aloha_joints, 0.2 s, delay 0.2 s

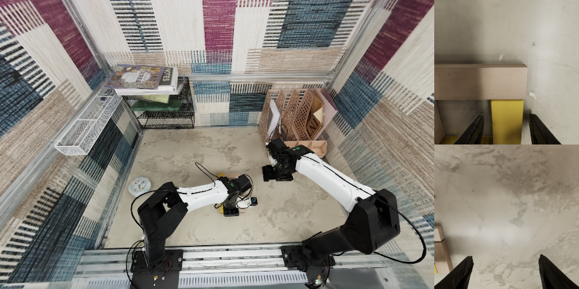R joints 21 89 71 -62 4 21, 296 -208 113, 16 -1 -99, 0 -100 1, 74. L joints -58 109 71 -45 4 33, 189 -12 19, 0 -16 -99, -100 0 0, 52. Camera -43 58 797, 63 -1 -78, -3 -100 -1
[-1.004, 1.894, 1.247, -0.784, 0.075, 0.577, 0.56, 0.374, 1.558, 1.245, -1.088, 0.076, 0.360, 0.80]

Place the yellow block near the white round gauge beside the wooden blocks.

[-0.956, 1.736, 1.286, -0.937, 0.118, 0.620, 0.59, 0.374, 1.558, 1.245, -1.088, 0.076, 0.360, 0.81]
